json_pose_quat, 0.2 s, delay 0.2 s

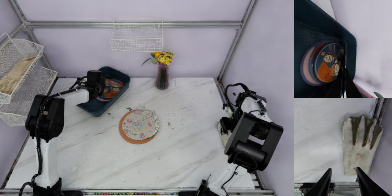R 272 -458 90, 0 0 -100, 3 -100 0, 55. L 586 203 113, 83 6 -55, 54 -30 78, 4. Camera -129 -74 824, 64 1 -76, 0 -100 0
{"right": {"position": [0.272, -0.458, 0.090], "rotation": [0.000, -1.000, -0.017, 0.001], "gripper": 0.055}, "left": {"position": [0.586, 0.203, 0.113], "rotation": [0.258, 0.701, 0.533, 0.396], "gripper": 0.004}}

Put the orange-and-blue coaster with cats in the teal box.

{"right": {"position": [0.273, -0.458, 0.090], "rotation": [0.000, -1.000, -0.020, 0.000], "gripper": 0.056}, "left": {"position": [0.575, 0.217, 0.080], "rotation": [0.203, 0.719, 0.536, 0.393], "gripper": 0.017}}
